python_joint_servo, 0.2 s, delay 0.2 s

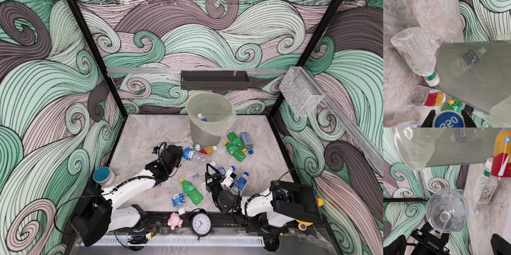R joints 78 90 18 68 57 92, 207 -25 166, 94 35 -2, -1 -2 -100, 91. L joints -37 70 38 0 -19 -97, 322 121 168, 83 -23 -51, 46 -22 86, 29. Camera -129 54 890, 65 0 -76, 0 -100 0
right.servo_j([1.354, 1.566, 0.316, 1.195, 0.995, 1.609])
right.gripper.move(0.091)
left.servo_j([-0.649, 1.228, 0.664, -0.005, -0.335, -1.691])
left.gripper.move(0.029)

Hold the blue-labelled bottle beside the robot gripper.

right.servo_j([1.174, 1.693, 0.452, 1.199, 0.820, 1.595])
right.gripper.move(0.092)
left.gripper.move(0.000)
